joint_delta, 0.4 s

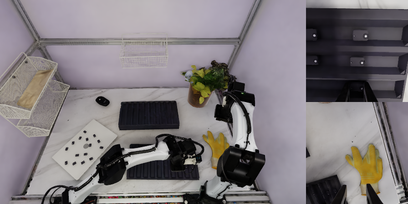R joints -19 92 94 -75 0 -1, 331 -410 213, 28 -9 -96, -30 -95 0, 27. L joints -71 140 122 -58 5 21, 165 -202 25, 0 -25 -97, -100 3 0, 17. Camera -121 -55 905, 63 -2 -77, -2 -100 0

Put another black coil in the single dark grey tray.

R500500500500500500499 L501483499500502501515
